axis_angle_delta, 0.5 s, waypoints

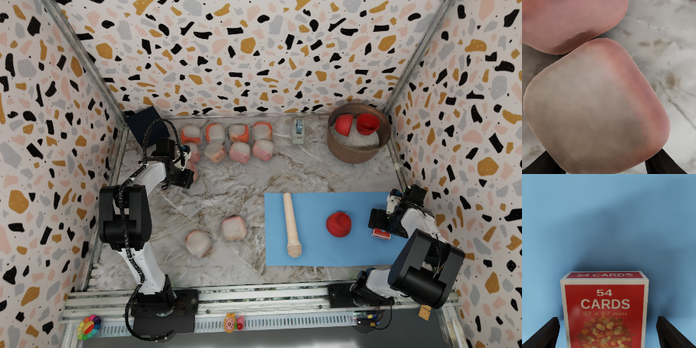R 222 -431 21, 22 -7 -97, -33 -94 0, 83. L 427 287 29, 32 -9 -94, -29 -96 0, 61. Camera -89 21 978, 49 -3 -87, -4 -100 1

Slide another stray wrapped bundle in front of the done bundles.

right position: 0.0 0.0 -0.3; rotation: 0.52 0.85 0.00 0.4; gripper: 8.4
left position: 0.0 0.0 0.0; rotation: -0.55 0.05 0.84 0.1; gripper: 9.4
